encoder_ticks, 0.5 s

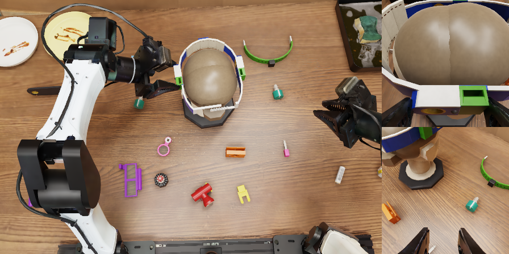R joints -27 72 59 -55 -52 -60, 296 -250 221, 58 58 -57, 71 -70 -1, 26. L joints -3 111 92 -53 59 71, 409 85 199, 10 -86 -49, -99 -11 -2, 60. Camera 36 34 888, 33 1 -94, -3 -100 -3
1745,2867,2723,1426,1457,1363,26,2019,3315,3096,1441,2716,2852,60

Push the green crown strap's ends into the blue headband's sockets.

1745,2867,2723,1426,1457,1363,26,2018,3323,3071,1467,2718,2848,19
